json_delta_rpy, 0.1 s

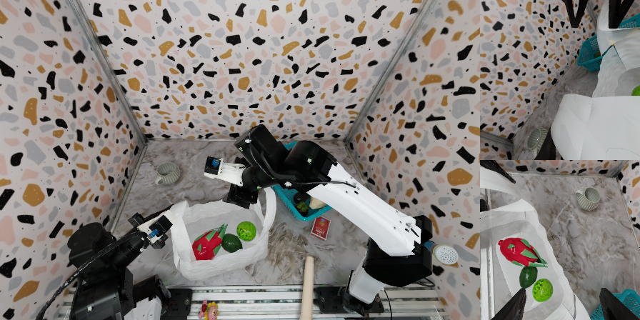R 233 80 334, 26 58 -77, 97 -18 19, 74. L 184 235 302, 82 -54 -17, -53 -62 -58, 7. Camera -54 60 794, 64 -2 -77, -1 -100 1

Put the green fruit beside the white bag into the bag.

{"right": {"position": {"x": 13.5, "y": -4.5, "z": 2.7}, "rotation": {"roll": 1.4, "pitch": -0.4, "yaw": -1.4}, "grip": 0.72}, "left": {"grip": 0.00}}
